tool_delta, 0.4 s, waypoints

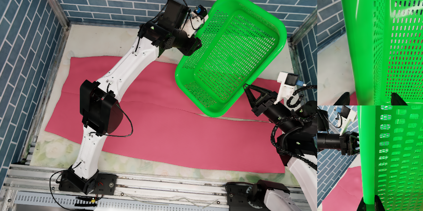R 294 581 302, -59 10 80, 68 58 44, 10. L 139 604 499, 64 64 42, 60 -8 -79, 46. Camera 824, 1 93 38, 100 -1 0

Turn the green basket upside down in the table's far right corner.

R500500500500500500490 L501497507501502498454
